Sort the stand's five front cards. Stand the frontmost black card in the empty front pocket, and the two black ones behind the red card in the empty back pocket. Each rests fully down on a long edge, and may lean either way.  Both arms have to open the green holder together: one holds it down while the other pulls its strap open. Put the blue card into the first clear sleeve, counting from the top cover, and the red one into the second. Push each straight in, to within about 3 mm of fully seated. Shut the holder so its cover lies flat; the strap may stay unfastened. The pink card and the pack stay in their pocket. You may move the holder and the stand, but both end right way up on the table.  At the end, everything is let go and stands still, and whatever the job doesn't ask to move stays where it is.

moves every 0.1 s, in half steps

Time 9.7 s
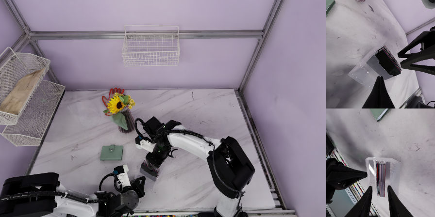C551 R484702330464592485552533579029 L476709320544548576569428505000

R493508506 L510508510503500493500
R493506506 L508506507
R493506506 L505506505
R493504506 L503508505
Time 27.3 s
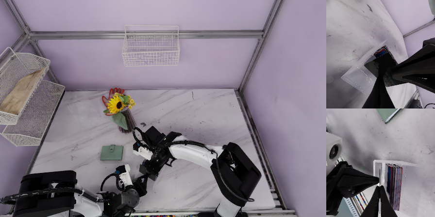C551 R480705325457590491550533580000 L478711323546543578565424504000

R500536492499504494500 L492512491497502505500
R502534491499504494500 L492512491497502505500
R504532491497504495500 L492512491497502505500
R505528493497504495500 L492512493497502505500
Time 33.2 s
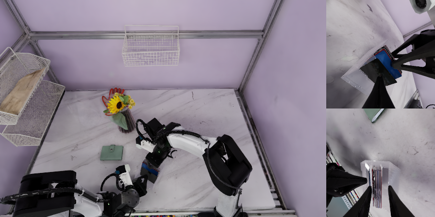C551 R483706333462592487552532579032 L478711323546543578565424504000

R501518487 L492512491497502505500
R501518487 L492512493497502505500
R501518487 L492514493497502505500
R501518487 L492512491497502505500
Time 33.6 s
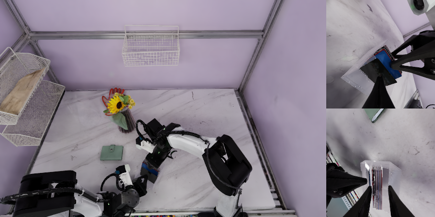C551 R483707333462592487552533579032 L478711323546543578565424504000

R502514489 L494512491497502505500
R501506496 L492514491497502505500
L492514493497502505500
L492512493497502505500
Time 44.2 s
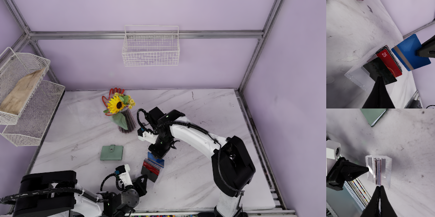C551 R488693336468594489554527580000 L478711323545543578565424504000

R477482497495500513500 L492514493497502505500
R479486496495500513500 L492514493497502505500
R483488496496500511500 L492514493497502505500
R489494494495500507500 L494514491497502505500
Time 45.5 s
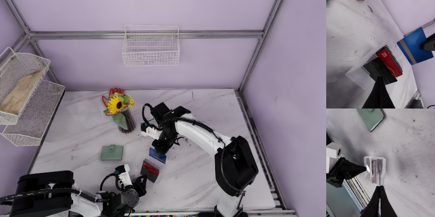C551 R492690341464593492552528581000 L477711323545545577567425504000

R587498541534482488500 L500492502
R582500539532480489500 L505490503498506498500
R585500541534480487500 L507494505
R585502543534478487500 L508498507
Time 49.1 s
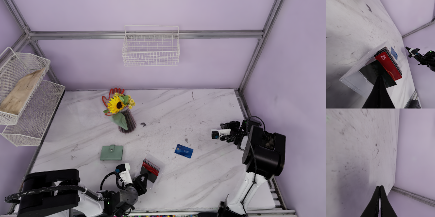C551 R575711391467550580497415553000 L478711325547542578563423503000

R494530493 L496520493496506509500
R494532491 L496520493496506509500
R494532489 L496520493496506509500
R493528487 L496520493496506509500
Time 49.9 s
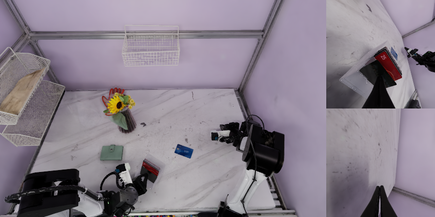C551 R575714391467550580496415552000 L478711325547542578563423503000

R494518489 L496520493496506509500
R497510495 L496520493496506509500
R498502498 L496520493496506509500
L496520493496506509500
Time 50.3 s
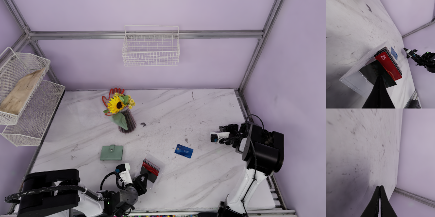C551 R574715390467551580496415552000 L478711325547542578563423503000

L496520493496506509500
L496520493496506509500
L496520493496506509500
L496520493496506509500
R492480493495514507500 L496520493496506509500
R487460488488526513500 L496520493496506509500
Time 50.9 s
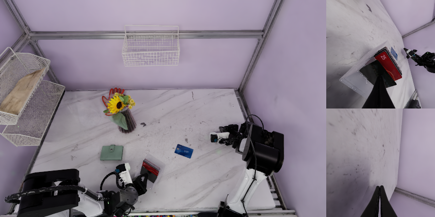C551 R574716389467552579499416554000 L478711325547542577563423503000

R486446483483540518514 L496520493496506509500
R483430489486546519506 L496520493496506509500
R480450484482552520506 L496520493496506509500
R478480476476554524500 L496520493496504509500
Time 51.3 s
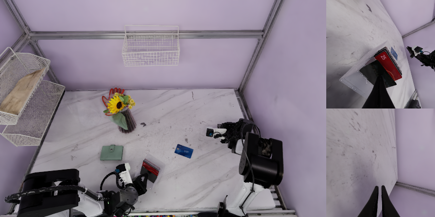C551 R569707387476554581515420558006 L478711325547542577563423503000

R477498470473556526510 L496520493496506509500
R480500472475558526508 L496520493496506509500
R482496473476560524511 L496520493496506509500
R482492473478560523507 L496520493496506509500
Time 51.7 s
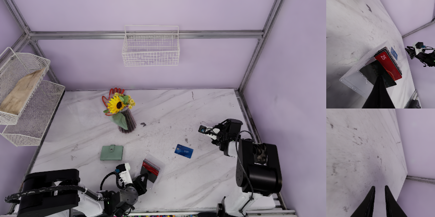C551 R562709383487563577536431563020 L478711325547542577563423503000

R482492471480562521510 L496520493496506509500
R483492469480562521507 L496520493496506509500
R483494467480562521511 L496520493496506509500
R485492467480562521507 L496520493496506509500
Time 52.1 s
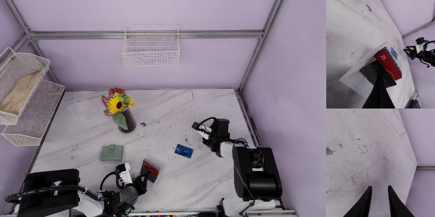C551 R555711378497571570557443560033 L478711325547542577563423503000

R486484472482562520510 L496520493496506509500
R483474479484562522507 L496520493496504509500
R482468481488562521511 L496520493496506509500
R481470478488562519507 L496520493496506509500
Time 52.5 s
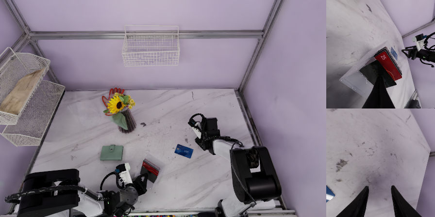C551 R549712373505579561575457550046 L478711325547542577563423503000

R480474474486562519510 L496520493496506509500
R478474474486562519507 L496520493496506509500
R478478474483562518511 L496520493496506509500
R477484470481560518507 L496520493496506509500
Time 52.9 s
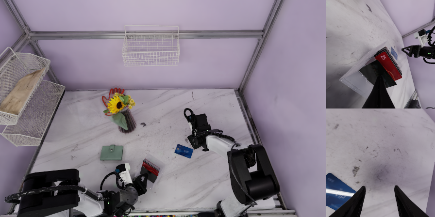C551 R543709370509585552590470533059 L478711325547542577563423503000

R478492466479560517510 L496520493496506509500
R478494464479558517507 L496520493496506509500
R476494464479558515511 L496520493496506509500
R474490467481558514507 L496520493496504509500
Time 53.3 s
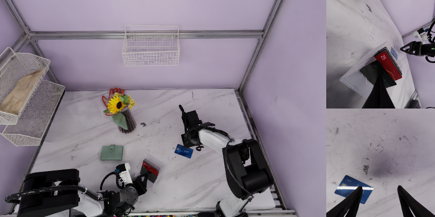C551 R537710366511591539598483513072 L478711325547542577563423503000

R472490465481556516510 L496520493496506509500
R470490464481556516507 L496520493496506509500
R468490464479554517511 L496520493496506509500
R469490468481550516507 L496520493496506509500
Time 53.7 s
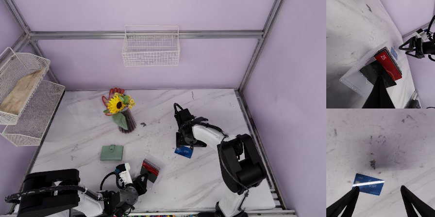C551 R531710362510596527599492490085 L478711325547542577563423503000

R478490472484540512500 L496520493496506509500
R482488475488536509507 L496520493496506509500
R485488479489530506507 L496520493496506509500
R484488483491526506500 L496520493496506509500
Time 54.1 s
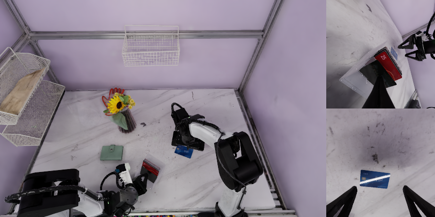C551 R527711358507598519597498474093 L478711325547542577563423503000

R484488485491524506500 L496520493496506509500
R487486488493520504500 L496520493496506509500
R487486488493518504500 L496520493496506509500
R487486488495518503500 L496520493496506509500
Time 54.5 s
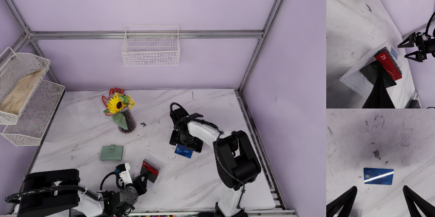C551 R525711357504599515594501466093 L478711325547542577563423503000

R490488492496514501500 L496520493496506509500
R495488495498510498500 L496520493496506509500
R500486498499506496500 L496520493496506509500
R502486500 L496520493496506509500
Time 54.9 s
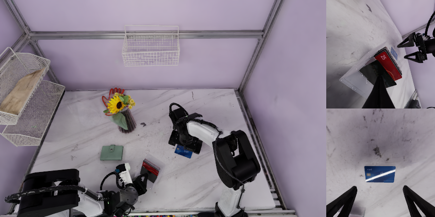C551 R524711356503599513592502462093 L478711325547542577563423503000

R502486502 L496520493496506509500
R502486502 L496520493496506509500
R502488502 L496520493496506509500
R506494499 L496520493496506509500
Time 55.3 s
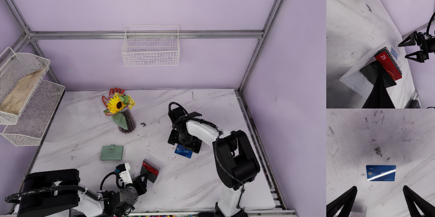C551 R523709356503599513592502461093 L478711325547542577563423503000

R508496498 L496520493496506509500
R506498501 L496520493496506509500
R505498503 L496520493496506509500
R501498504 L496520493496506509500
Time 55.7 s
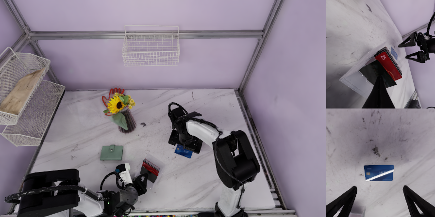C551 R524709356506599513592500461093 L478711325547542577563423503000

L496520493496506509500
L496520493496506509500
L496520493496506509500
L496520493496506509500
R498520500 L496520493496506509500
R496538501 L496520493496506509500
R497546497 L496520493496506509500
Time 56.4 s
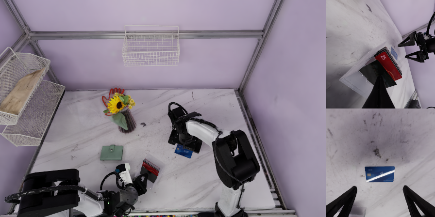C551 R524710357505599514592501461093 L478711325547542577563423503000

R498554492 L496520493496506509500
R500550492 L496520493496506509500
R499544494 L496520493496506509500
R501538494 L496520493496506509500
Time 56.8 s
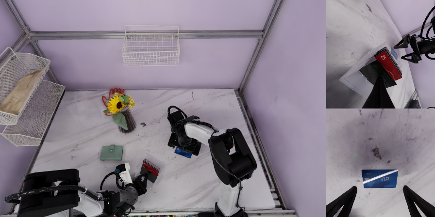C551 R523716356505599513592500461093 L478711325547542577563423503000

R501530494 L496520493496506509500
R500530492 L496520493496506509500
R502530491 L496520493496506509500
R503534487 L496520493496506509500
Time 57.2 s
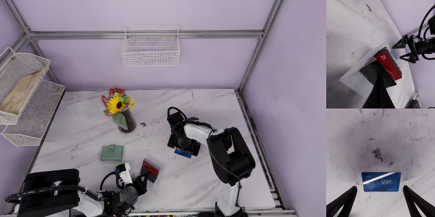C551 R523718357505599514592501461093 L478711325547542577563423503000

R503534487 L496520493496506509500
R504530489 L496520493496506509500
R504524489 L496520493496504509500
R504520489 L496520493496504509500
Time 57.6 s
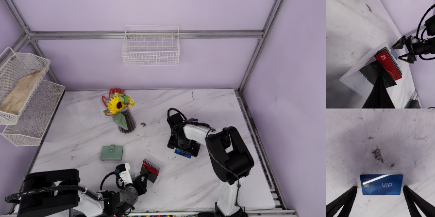C551 R523720357505599514592501461093 L478711325547542577563423503000

R505518487 L496520493496506509500
R505518487 L497520495496506509500
R507518484 L496520493496506509500
R505514487 L496520493496506509500
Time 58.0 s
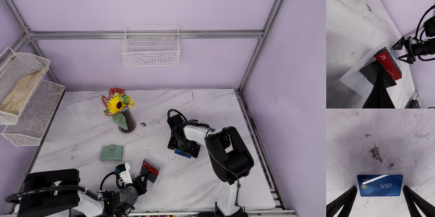C551 R523721356505599514592500461093 L478711325547542577563423503000

R503508493 L496520493496506509500
R503508493 L496520493496506509500
R503508493 L496520493496506509500
R503508493 L496520493496506509500
R503508493 L496520493496506509500
R503508493 L496520493496506509500
R503508493 L496520493496504509500
R503508493 L496520493496506509500
R503508493 L496520493496504509500
R503508493 L496520493496506509500
R503508493498500498486 L496520493496506509500
R503508493498500498486 L496520493496504509500
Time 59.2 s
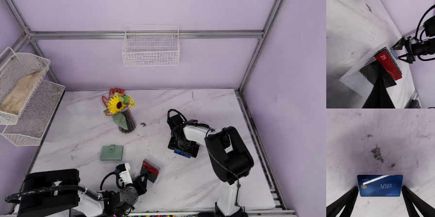C551 R523721357505599514592501461086 L478711325547542577563423503000

R505508493496500499492 L496520493496504509500
R505508493496500499495 L497520495496506509500
R504508491496500499495 L496520493496506509500
R505508493496500499495 L496520493496506509500
R505508493496500499505 L496520493496504509500
R505506493 L496520493496506509500
R505508493 L496520493496504509500
R505508493 L496520493496506509500
R505506493 L496520493496506509500
R503506493 L496520493496506509500
R503506493 L496520493496506509500
R503508493 L496520493496504509500
R505506493 L496520493496506509500
R505506493 L496520493496506509500
R505506493 L496520493496506509500
R503508493 L496520493496506509500
R503508493 L496520493496504509500
R506488490 L496520493496506509500
R508470488 L496520493496506509500
R513468477496484499500 L496520493496504509500
R521464467496468499500 L496520493496506509500
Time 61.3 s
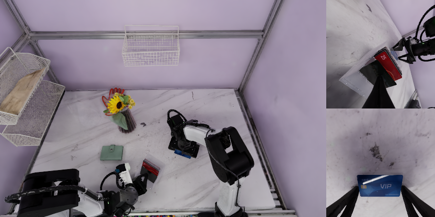C551 R524721355505599513593500463084 L478711325547542577563423503000

R526464458498456500500 L496520493496506509500
R526466460501448504500 L496520493496506509500
R524466468503446505500 L496520493496504509500
R519466475506442509500 L496520493496506509500
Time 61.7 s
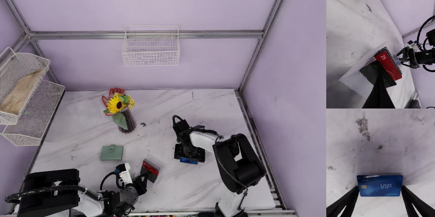C551 R530721345505599509599496485084 L478711325547542577563423503000

R514466481508442509500 L496520493496506509500
R513468483510440510500 L496520493496506509500
R511468483511440512500 L496520493496506509500
R511468485511440512500 L496520493496504509500
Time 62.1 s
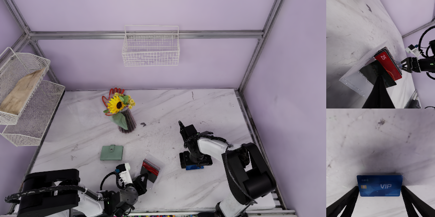C551 R535720338502600507599497511084 L478711325547542577563423503000

R510468488513440512500 L496520493496506509500
R509468486513440512500 L496520493496506509500
R511470483511440512500 L496520493496506509500
R511472483511440512500 L496520493496504509500
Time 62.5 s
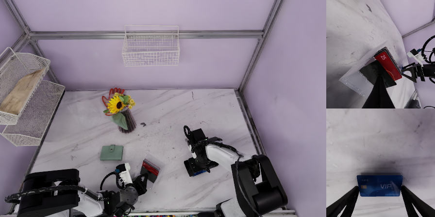C551 R539719332498600508593499536084 L478711325547542577563423503000

R512474481510438510500 L496520493496506509500
R510474479508440510500 L496520493496506509500
R502474489508452510500 L496520493496506509500
R500476492508456510500 L496520493496504509500
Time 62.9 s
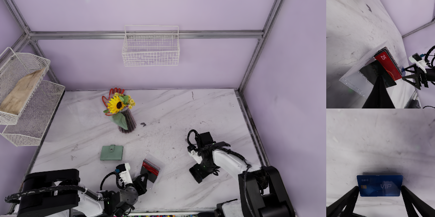C551 R543719328495600507582500557084 L478711325547542577563423503000

R498478492508460510500 L496520493496506509500
R502478489508462509500 L496520493496504509500
R497476495508470509500 L496520493496504509500
R494482499508476509500 L496520493496504509500
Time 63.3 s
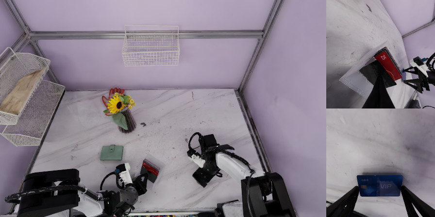C551 R544719325493600506573501569084 L478711325547542577563423503000

R494488501508480510500 L496520493496504509500
R495492503508484510500 L496520493496504509500
R492490510510488510500 L496520493496504509500
R488488519512492510500 L496520493496506509500
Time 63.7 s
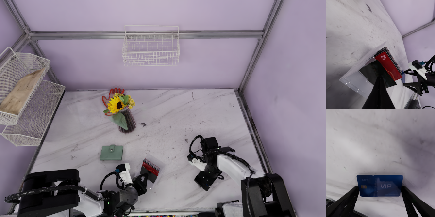C551 R546721322493600503569502573084 L478711325547542577563423503000

R484484522512494510500 L496520493496506509500
R486484521512496510500 L496520493496504509500
R486482519510496510500 L496520493496504509500
R485482517510496510500 L496520493496506509500
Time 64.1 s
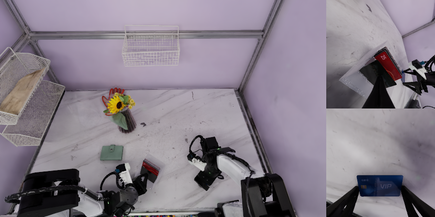C551 R545721323493600505568501573084 L478711325547542577563423503000

R485482517510496510500 L496520493496506509500
R485482517508496510500 L496520493496506509500
R489482517508496509500 L496520493496506509500
R493484514508498507500 L496520493496506509500
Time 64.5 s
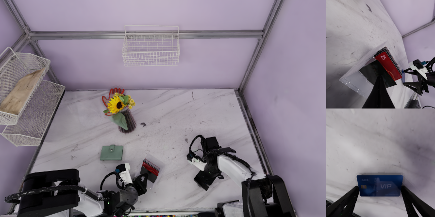C551 R544720323490599506567502574084 L478711325547542577563423503000

R495488513507500505500 L496520493496504509500
R497490513 L496520493496506509500
R498494509 L496520493496506509500
R499496506 L496520493496506509500
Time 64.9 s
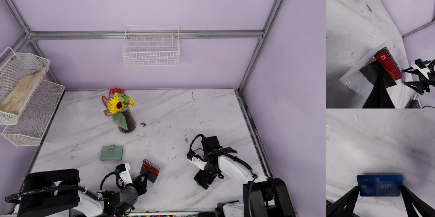C551 R544719324488599508567502574084 L478711325547542577563423503000

R501498504 L496520493496504509500
L496520493496506509500
L496520493496504509500
L496520493496504509500
R502508500 L496520493496506509500
R502516500 L496520493496506509500
R502516500498500498514 L496520493496506509500
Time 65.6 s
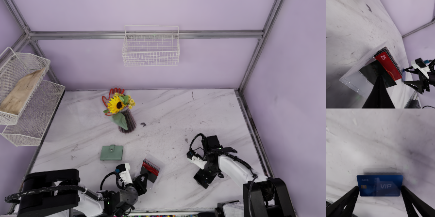C551 R543719325488599509567501574086 L478711325547542577563423503000

R501516496 L496520493496504509500
R502514491 L496520493496504509500
R502512491498500498492 L496520493496506509500
R502512491498500498492 L496520493496506509500
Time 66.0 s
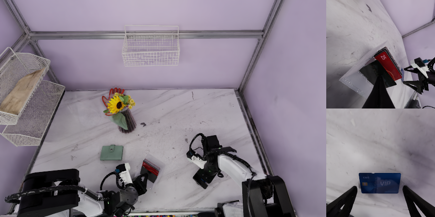C551 R543720326488599509567501574090 L478711325547542577563423503000

R502512491498500498495 L496520493496506509500
R502512489 L496520493496504509500
R501510487 L496520493496506509500
R502506491 L496520493496504509500
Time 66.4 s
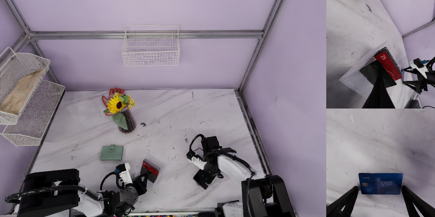C551 R544721325488599509567502574088 L478711325547542577563423503000

R501502496498500498508 L496520493496506509500
R502500500500500498508 L496520493496506509500
R502500500500500498505 L496520493496504509500
L496520493496504509500
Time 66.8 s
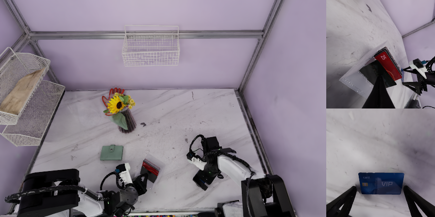C551 R544721325488599508567502574095 L478711325547542577563423503000

L496520493496506509500
L496520493496504509500
R498470500 L496520493496506509500
R494440501 L496520493496506509500
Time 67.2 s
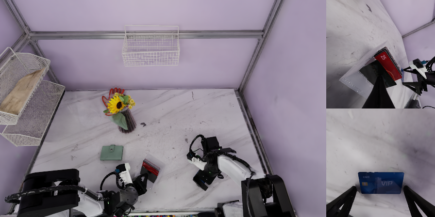C551 R544720324489599507567502574095 L478711325547542577563423503000

R470418511499498506492 L496520493496506509500
R446408516496496511492 L496520493496506509500
R417416512489494517483 L496520493496506509500
R397424504482494520487 L496520493496506509500
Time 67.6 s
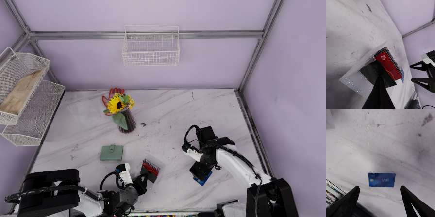C551 R536707329485599508564503577079 L478711325547542577563423503000

R396438500480496521482 L496520493496504509500
R404446500480498521488 L496520493496506509500
R416452500481502518493 L496520493496506509500
R412462501483500518488 L496520493496506509500
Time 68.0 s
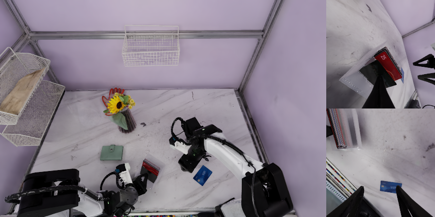C551 R521699331477597501560513579061 L478711325547542577563423503000

R406468502485500517489 L496520493496506509500
R409476503487500517495 L496520493496504509500
R405482506487500517490 L496520493496506509500
R404486509489500517490 L496520493496506509500
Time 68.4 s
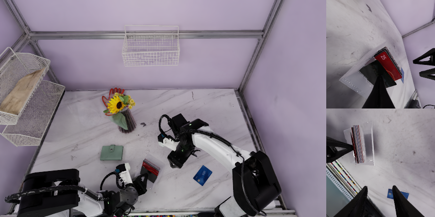C551 R508698332473596494558521579046 L478711325547542577563423503000

R400488511491500516494 L496520493496504509500
R402490511491500516491 L496520493496506509500
R409490514494500518491 L496520493496506509500
R419490513496500517495 L496520493496504509500
